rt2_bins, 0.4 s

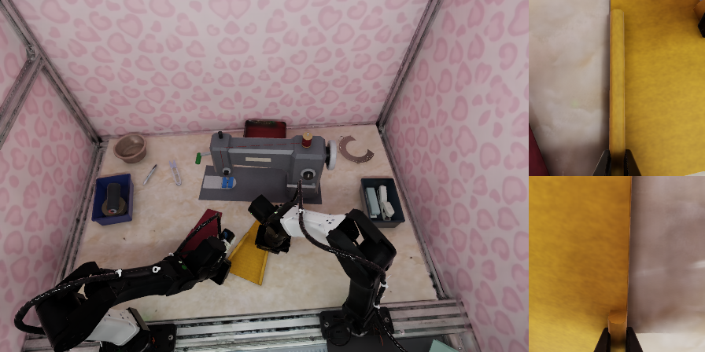R 238 -73 18, 4 17 -98, -28 -94 -18, 12. L 199 64 19, 39 -38 -84, -60 -80 8, 11. Camera -137 -36 998, 55 -4 -83, -7 -100 0

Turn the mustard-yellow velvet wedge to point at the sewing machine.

0 142 144 128 127 128 182 234 115 129 128 128 128 182 238
